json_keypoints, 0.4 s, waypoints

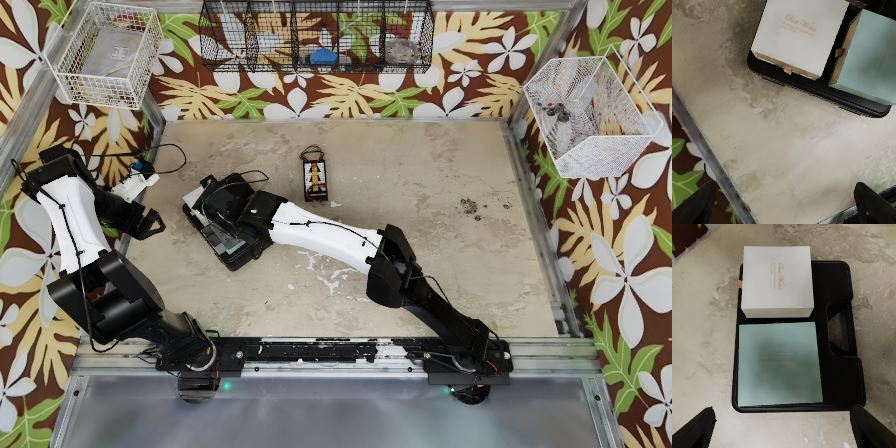R 264 228 168, 48 40 -79, 66 -75 2, 94. L 257 420 199, 29 -17 -94, -48 -88 1, 94. Camera -170 -22 928, 49 2 -87, 1 -100 -2
{"right": {"points": [206.9, 180.3, 262.0, 226.6, 270.7, 166.8, 301.3, 185.0, 168.8]}, "left": {"points": [221.8, 441.0, 311.8, 229.1, 370.1, 199.6, 284.0, 470.5, 198.1]}}

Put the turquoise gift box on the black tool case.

{"right": {"points": [204.1, 177.4, 271.8, 223.8, 269.2, 177.7, 299.2, 182.9, 179.0]}, "left": {"points": [221.8, 441.0, 311.9, 229.3, 370.1, 199.6, 284.1, 470.8, 198.3]}}
